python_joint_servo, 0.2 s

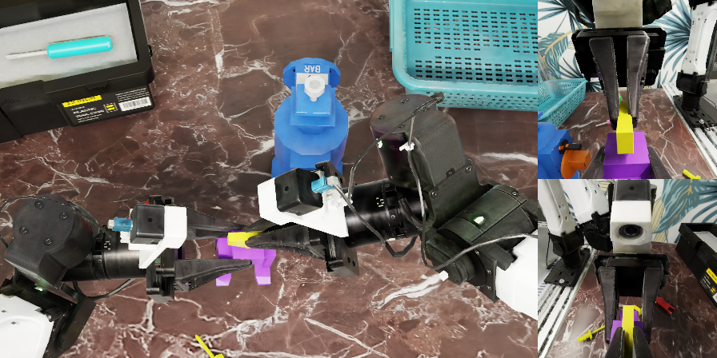R joints 35 79 57 -13 -53 -34, 219 16 242, -7 93 -35, 99 9 5, 9. L joints -25 84 22 63 64 4, 219 38 208, 3 -100 2, -100 -3 -8, 32. Camera 7 -2 857, 41 1 -91, 0 -100 -1
right.servo_j([0.619, 1.386, 0.989, -0.229, -0.916, -0.592])
right.gripper.move(0.009)
left.servo_j([-0.430, 1.458, 0.391, 1.101, 1.118, 0.061])
left.gripper.move(0.032)

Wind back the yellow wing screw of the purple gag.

right.servo_j([0.613, 1.406, 1.009, -0.292, -0.981, -0.641])
right.gripper.move(0.004)
left.servo_j([-0.435, 1.463, 0.385, 1.106, 1.139, 0.041])
left.gripper.move(0.000)
